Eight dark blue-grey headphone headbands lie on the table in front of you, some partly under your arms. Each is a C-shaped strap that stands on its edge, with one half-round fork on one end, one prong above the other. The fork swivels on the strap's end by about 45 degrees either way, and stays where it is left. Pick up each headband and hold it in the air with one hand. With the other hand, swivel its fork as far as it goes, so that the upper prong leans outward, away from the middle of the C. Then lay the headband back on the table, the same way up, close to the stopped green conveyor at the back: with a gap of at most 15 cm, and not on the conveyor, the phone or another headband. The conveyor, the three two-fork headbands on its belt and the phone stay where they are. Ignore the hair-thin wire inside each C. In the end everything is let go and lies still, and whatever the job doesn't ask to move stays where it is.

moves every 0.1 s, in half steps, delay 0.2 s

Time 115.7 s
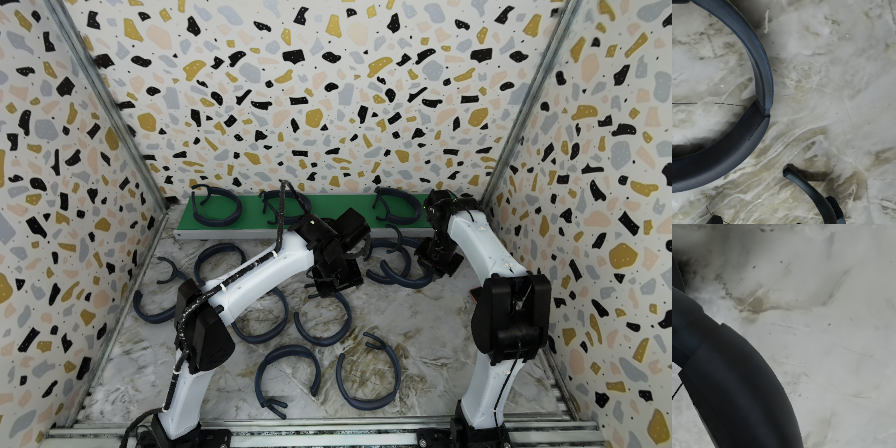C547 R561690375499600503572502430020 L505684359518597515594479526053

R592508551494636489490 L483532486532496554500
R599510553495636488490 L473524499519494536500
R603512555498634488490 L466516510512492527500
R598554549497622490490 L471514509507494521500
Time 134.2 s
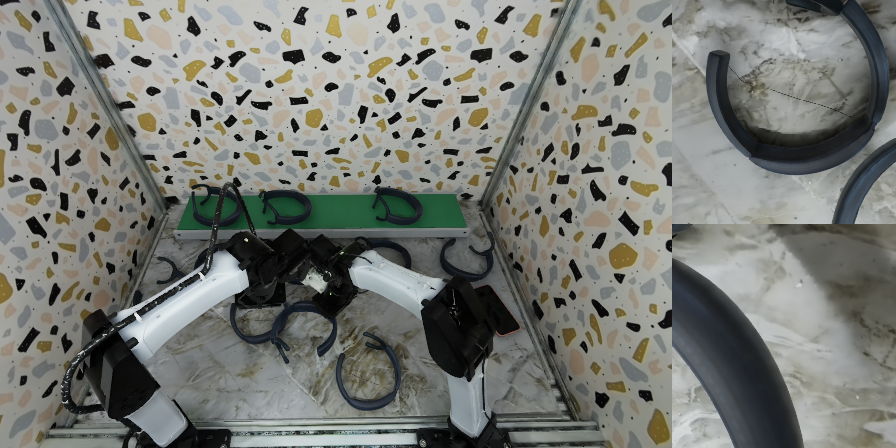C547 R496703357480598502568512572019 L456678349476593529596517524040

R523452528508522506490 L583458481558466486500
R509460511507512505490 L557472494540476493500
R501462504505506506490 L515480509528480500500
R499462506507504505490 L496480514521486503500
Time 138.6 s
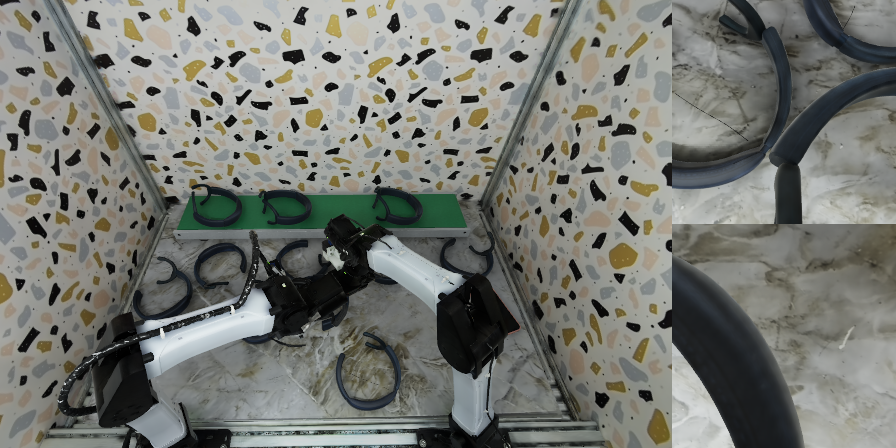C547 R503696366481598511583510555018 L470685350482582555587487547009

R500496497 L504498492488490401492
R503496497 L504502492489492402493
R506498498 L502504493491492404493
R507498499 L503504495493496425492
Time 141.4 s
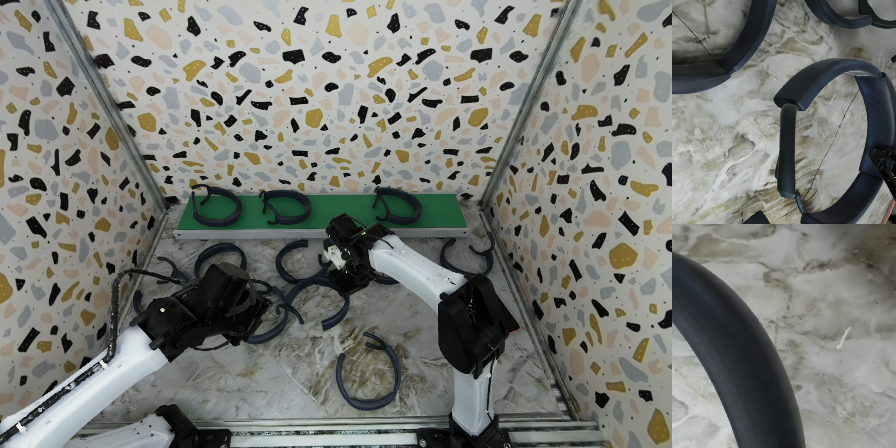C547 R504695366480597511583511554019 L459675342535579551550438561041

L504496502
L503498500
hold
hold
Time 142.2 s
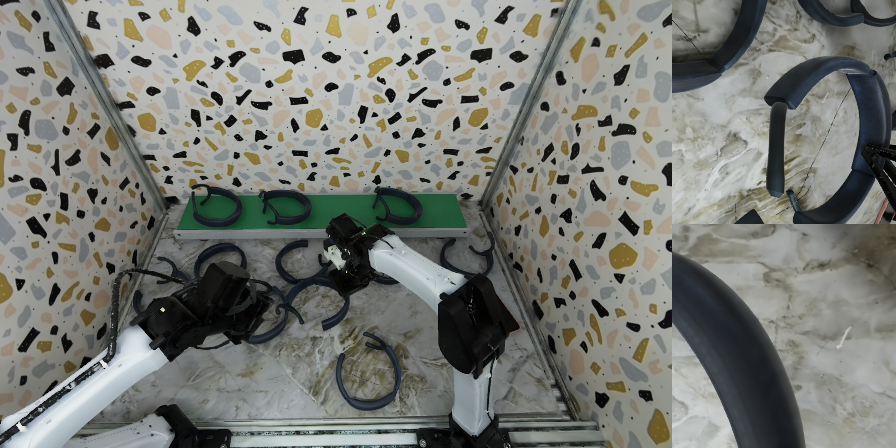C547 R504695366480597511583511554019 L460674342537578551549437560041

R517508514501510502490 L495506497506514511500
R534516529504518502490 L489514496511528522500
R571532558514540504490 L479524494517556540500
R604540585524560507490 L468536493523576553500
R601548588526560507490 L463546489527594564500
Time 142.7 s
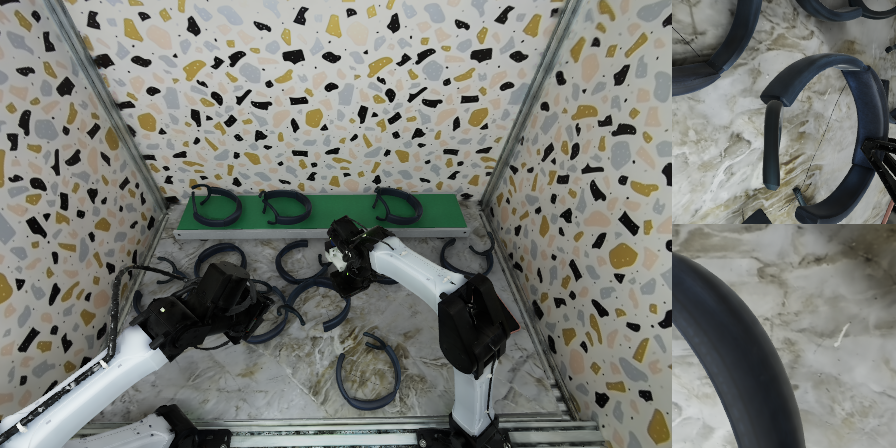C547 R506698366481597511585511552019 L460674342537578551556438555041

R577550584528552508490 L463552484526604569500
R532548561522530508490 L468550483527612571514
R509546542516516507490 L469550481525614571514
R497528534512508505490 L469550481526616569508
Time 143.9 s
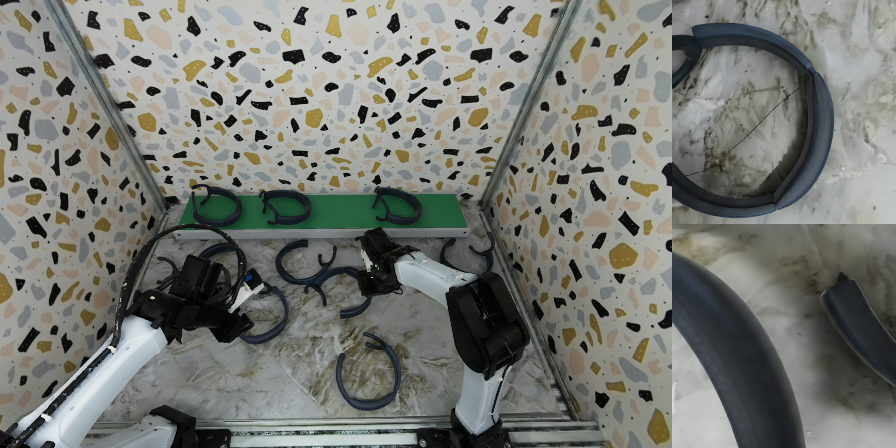C547 R522711377483594529596510526019 L445686344532587538566509425054

R502510509 L493526482495524509500
R502508509 L498522481494514505500
R502510509 L498520481491508502500
R502508509 L498520481491506502500
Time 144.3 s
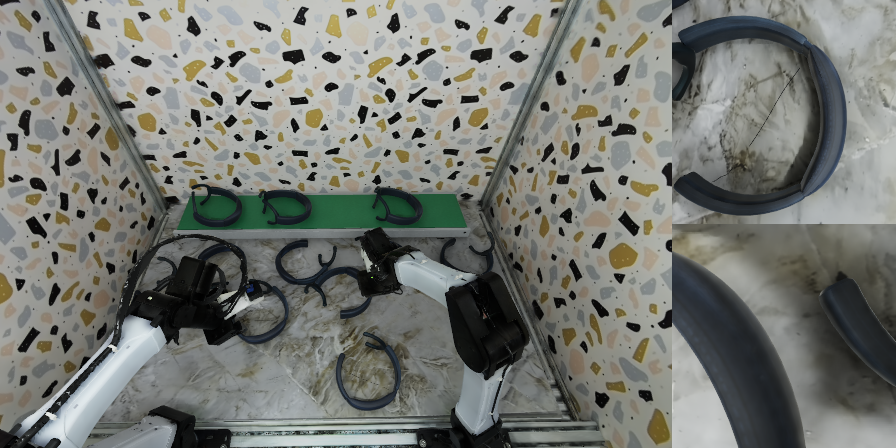C547 R522711377483594528596510525019 L443688344531588537550518415054

R499502508 L498520481490504500500
R499496508 L499518483490502500500
R499492508 L500512487493502501500
R499494508 L499506493
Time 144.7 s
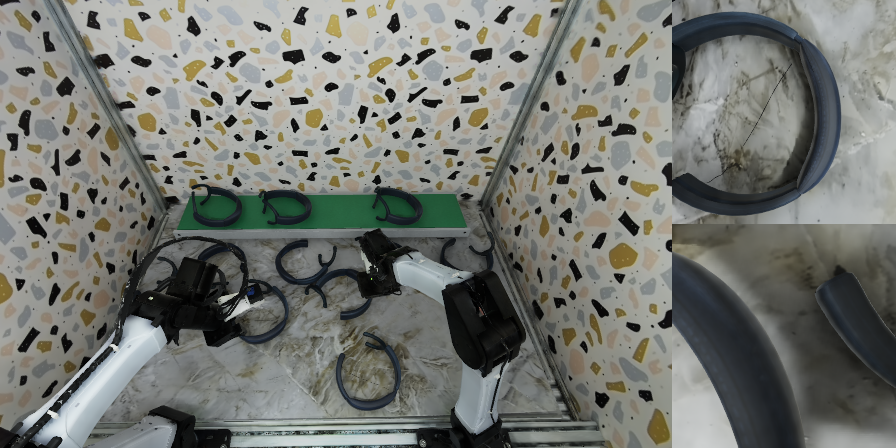C547 R522713377484595527597509524019 L443689343531588535547518414054

R501496504 L500504497
hold
hold
hold
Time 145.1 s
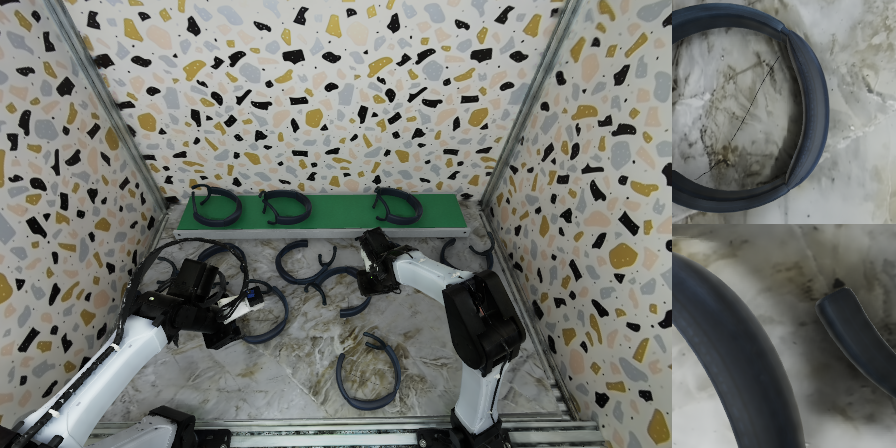C547 R522712378484594528597509524019 L442690342531589533546516413054

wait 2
R502512499 L508516506502498499500
R503524500 L519532513504496499500
R504534499 L538576521504494499500
R505542496 L555606532509490498500
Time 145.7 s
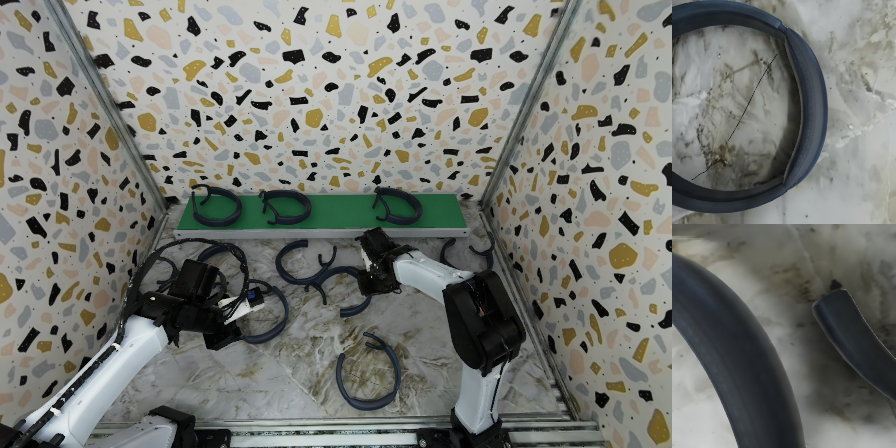C547 R522712379484594529597509524019 L443692341531590532546515413054

R507540489 L555610545512488498500
R504532489 L551594562516486497500
R502522490499498498522 L541554572522488495500
R502516490499500498522 L535536570523492494500
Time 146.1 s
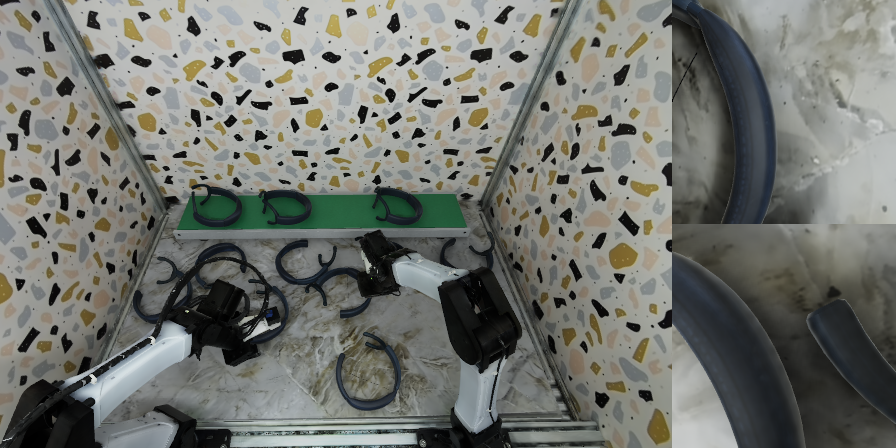C547 R522716380484594529597509523019 L449712339529592524545509411054

R500500500500500500519 L500500500500500500500
R500500500500500500500 L500500500
L500498500
hold
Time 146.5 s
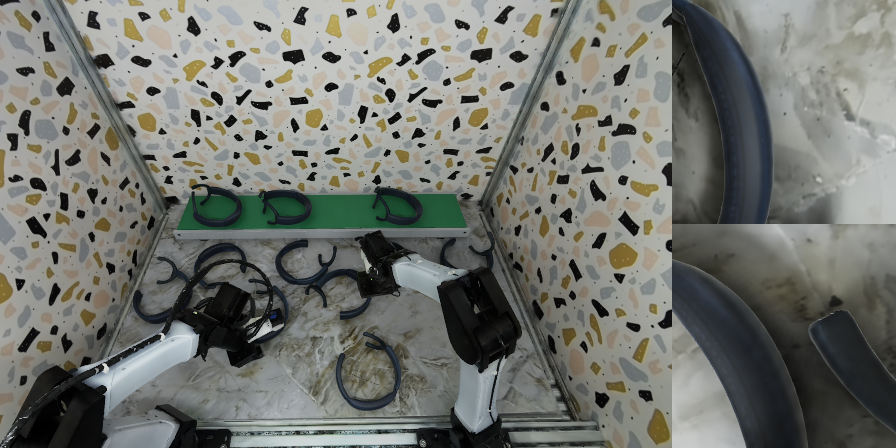C547 R522716380483594531597510524040 L449714339528593525547509412054

R499494496 L504492502
R499484493 L508478504502502499500
R503462485500498500500 L517476520506504498500
R507442476 L525474536512504495500
R509416464 L529484548516504494500
R508394460502494499500 L532496551518504493500
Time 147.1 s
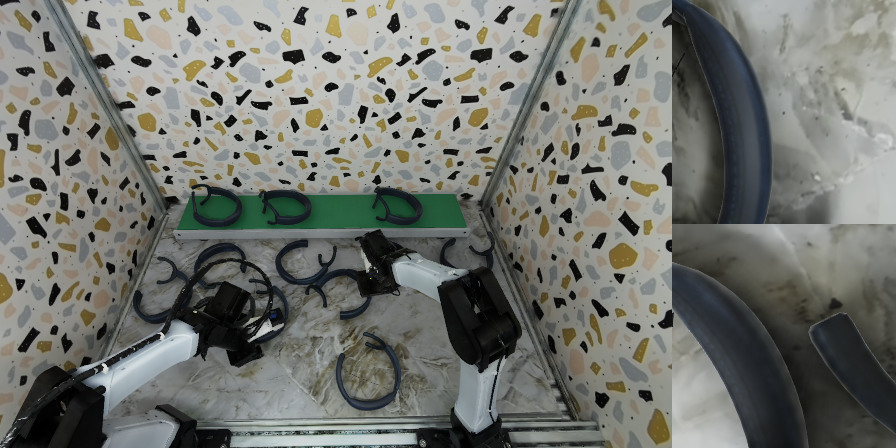C547 R522715380483594530597510524040 L450713339528593524547509412054

R483396457499486498500 L528506544518504493500
R457410455493478495500 L525516536516502494500
R441428450490470490500 L520520527515502496500
R433440444485466489500 L515524521513502497500
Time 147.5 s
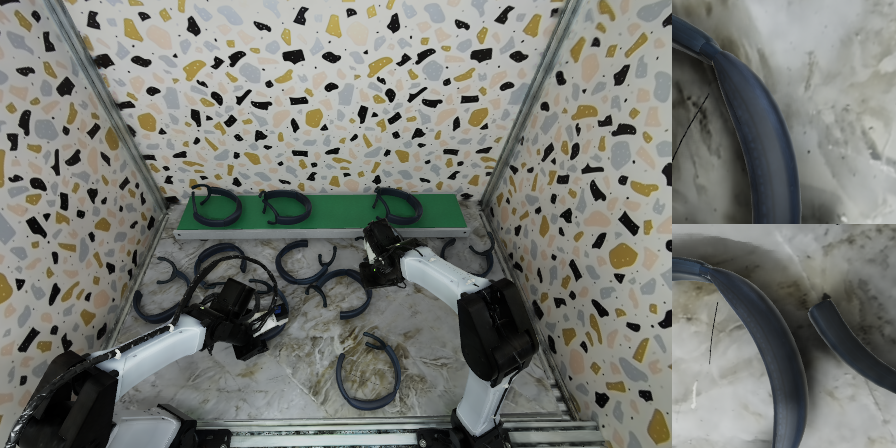C547 R522701379482593533596510525040 L452715344530592527546511412054

R437448443483464486500 L513518523513502497500
R440456443480466485500 L512514521510500497500
R440456443479466484500 L512508521510500497460
R440452440480466485500 L512502518509500498460
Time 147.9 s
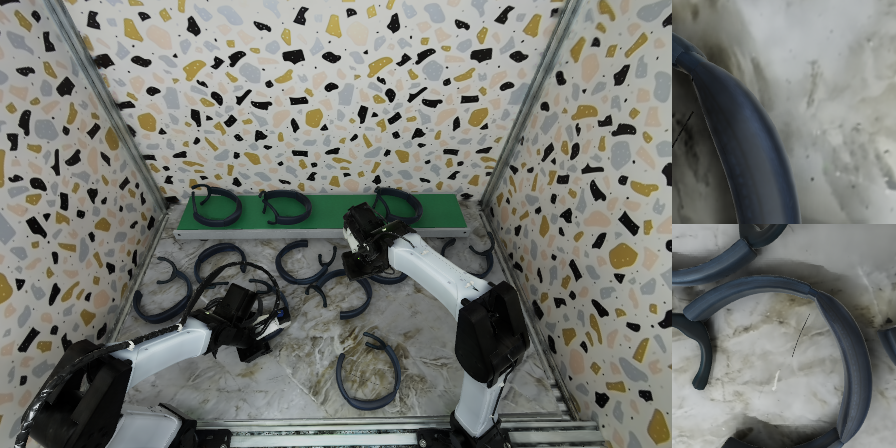C547 R509686376478593530592509539040 L453720345531591528546512412054

R442452442482466484500 L509502514507500499465
R446454438482468484500 L507506502502502499480
R454462442483472486500 L507504502502502499481
R463472442483476486500 L507504502502502499481
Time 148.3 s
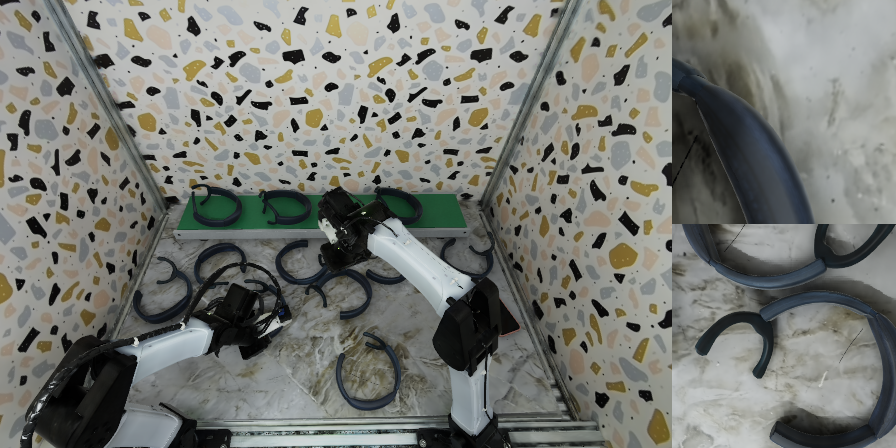C547 R497675373478594526586506551040 L454720347531590532546515412020

R481488448483482486500 L506504501
R490500456484486487500 L506504501
R502512462485490489500 L507490499
R504514468487492490500 L507476499503504500490
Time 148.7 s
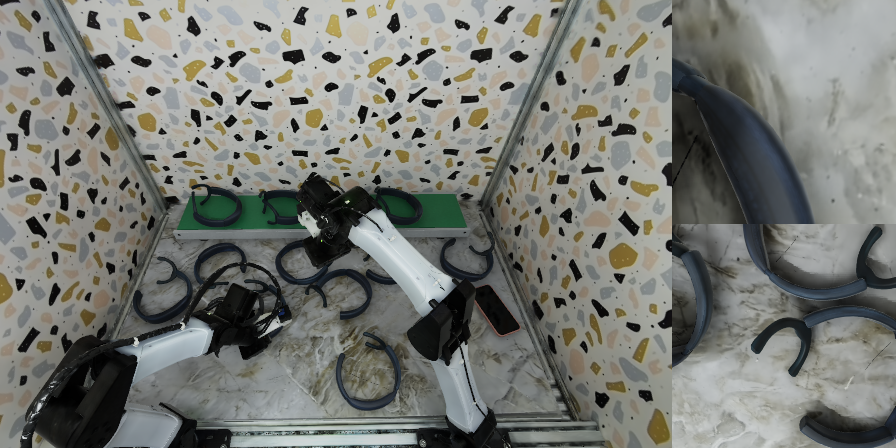C547 R489667370477595523581505559040 L454720347531590532546515412020

R501514470489492493500 L513440494501524504490
R498512473491492495500 L518402490501544507490
R497512477491492495500 L540388485502578509490
R497512477491492495500 L554398471500604510490
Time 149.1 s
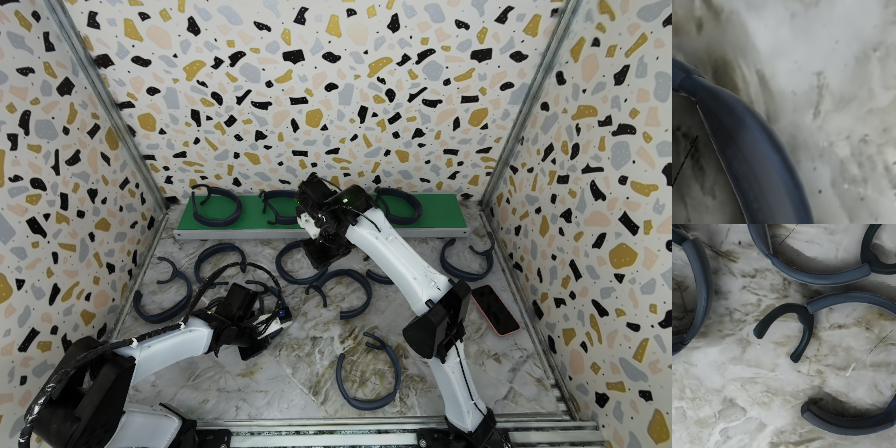C547 R490667369480596520580505559040 L454718346531591528541514410020

R496510480492492496500 L557422450496616511490
R499508486496494498500 L557438437490618510490
R499504493 L544446443492594506490
R502502496 L534450454494568502490
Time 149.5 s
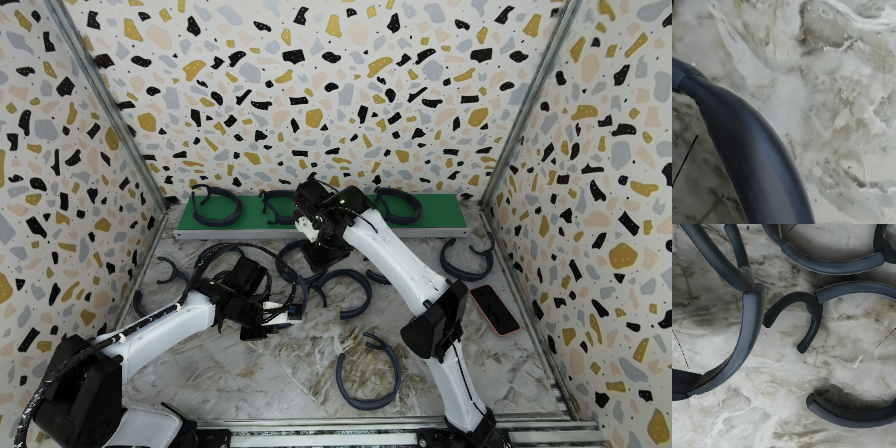C547 R490668367481597517579505562040 L463703346538591515497517401020

R500496500 L518466465494540499490
R500494500 L508478475494522499490
R500492503 L503486485497512500490
R500490503 L505484491499508498490
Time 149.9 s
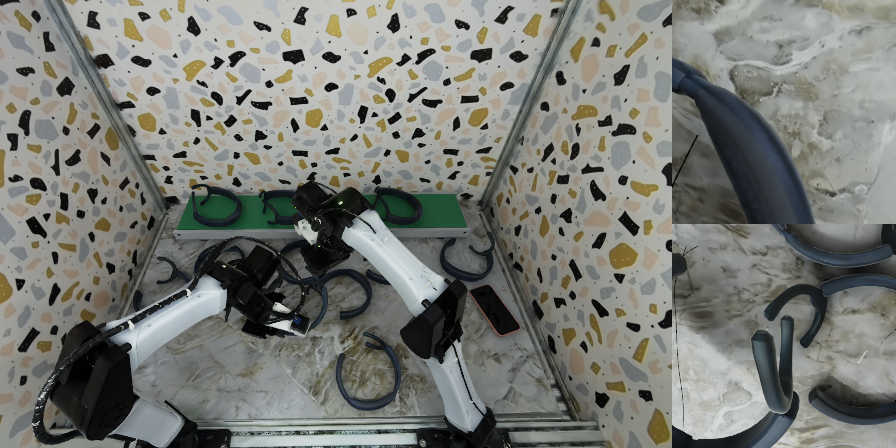C547 R490670366482597515578505562040 L468697341538592500466514407020

R498490501 L506484495500506497490
R500490500 L507482496
R502490499 L507484499
R502492499 L504488499
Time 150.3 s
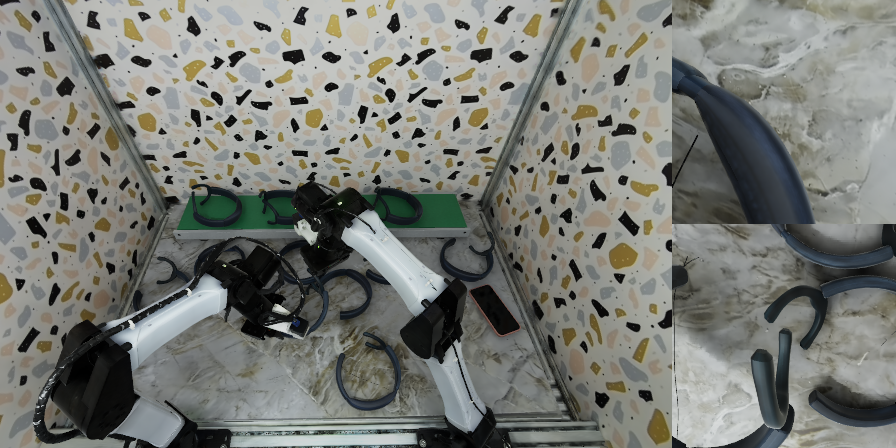C547 R490670366481597515578505562040 L468697340538593498462513408020

R502492499 L502494499
hold
hold
hold
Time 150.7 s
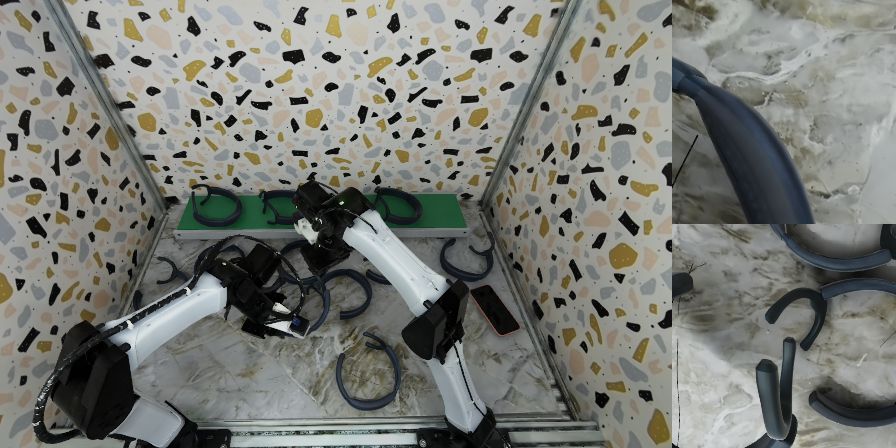C547 R490669366481597516578505562040 L469696339539592497461514409020

hold
R489516506502496499500 L503498500
R479534512505492496500 L504498499
R471562519508486494500
R465584524509484492500
R472578526508488494500
R477558529510494500500
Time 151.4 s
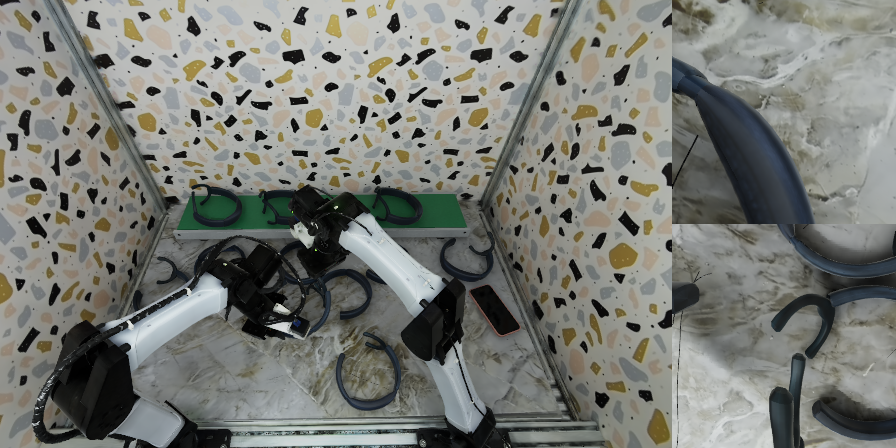C547 R487674366482597515575504566040 L469696339539592497461514409020

R485534528508498501500
R491528520507498499500
R494512515506498501460
R499512511503498500460
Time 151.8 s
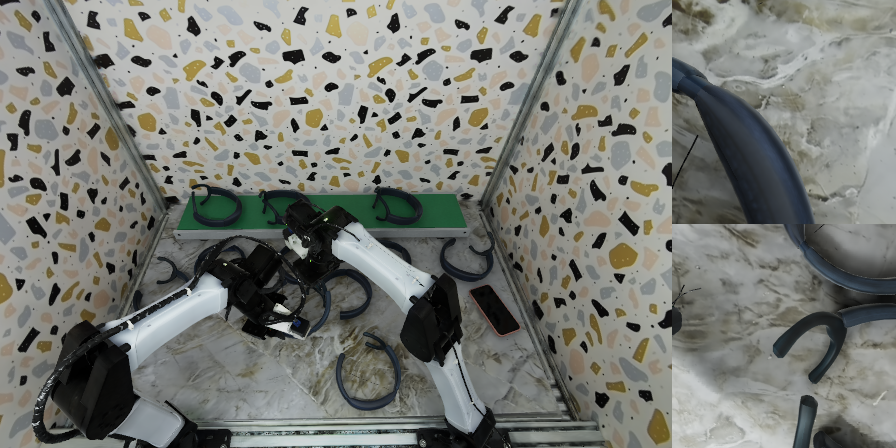C547 R484683368482597516573503569040 L469696339539592497461514409020

R499506506501498504482
R494500499498498510494
R496494501495494522494
R494486499493490532494 L501500504
